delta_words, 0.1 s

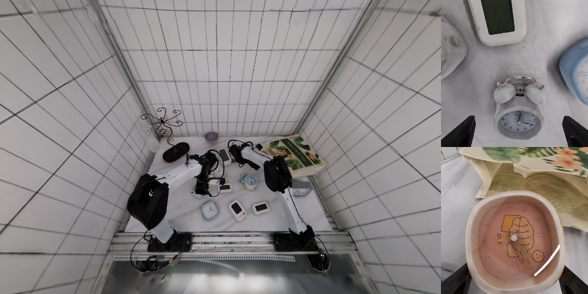R 256 734 507, 75 57 33, 50 -17 -85, 92. L -91 718 313, -1 100 0, -5 0 -100, 92. Camera 800, 0 76 65, 100 0 0

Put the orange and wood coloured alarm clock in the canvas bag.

R left 1 down 1 away 1 tipaway 0 close 5 L open 1
